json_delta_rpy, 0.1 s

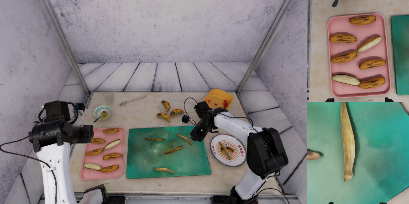R 322 -165 88, 14 18 -97, 79 -61 0, 40. L 206 348 305, 50 0 -87, 1 -100 0, 45. Camera -133 63 888, 66 1 -75, 0 -100 -1

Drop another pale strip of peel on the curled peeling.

{"right": {"position": {"x": 0.5, "y": 0.6, "z": 0.3}, "rotation": {"roll": 0.1, "pitch": -0.1, "yaw": 0.1}}}
